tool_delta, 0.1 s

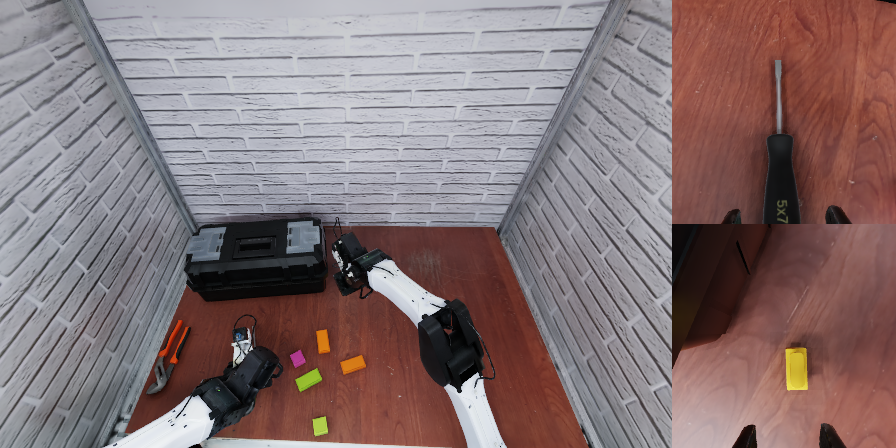R 14 814 529, -19 90 39, 89 -1 46, 32. L -239 828 301, -16 72 67, 97 -1 24, 41. Camera 891, -2 72 69, 100 3 0

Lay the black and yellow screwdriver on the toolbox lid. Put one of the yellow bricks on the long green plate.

R511506514502504496499 L498494502503502500499
